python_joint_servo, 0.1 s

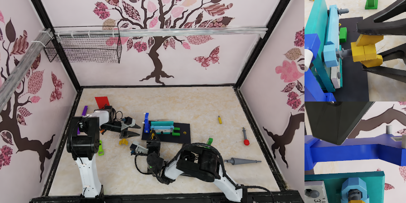R joints 68 132 56 75 70 -87, 310 51 88, 100 -3 0, 0 -4 100, 49. L joints -3 118 73 -51 71 104, 338 133 87, -7 -94 -34, -99 11 -12, 35. Camera -126 64 894, 64 -1 -77, -3 -100 0
right.servo_j([1.190, 2.298, 0.979, 1.307, 1.217, -1.517])
right.gripper.move(0.049)
left.servo_j([-0.044, 2.059, 1.265, -0.890, 1.236, 1.809])
left.gripper.move(0.035)

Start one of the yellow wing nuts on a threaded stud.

right.servo_j([1.174, 2.301, 0.983, 1.302, 1.200, -1.518])
right.gripper.move(0.007)
